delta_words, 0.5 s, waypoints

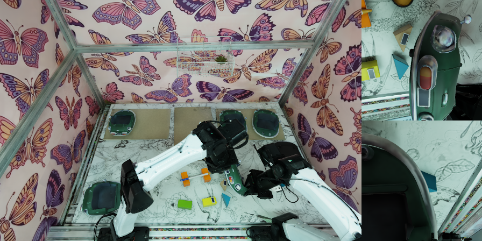R 246 759 256, -45 89 -3, 7 0 -100, 19. L 155 654 307, 35 94 4, 93 -35 14, 0. Camera 883, -1 77 63, 100 2 0

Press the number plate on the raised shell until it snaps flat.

R down 1 tipaway 0 close 19 L right 1 down 3 away 1 tipaway 0
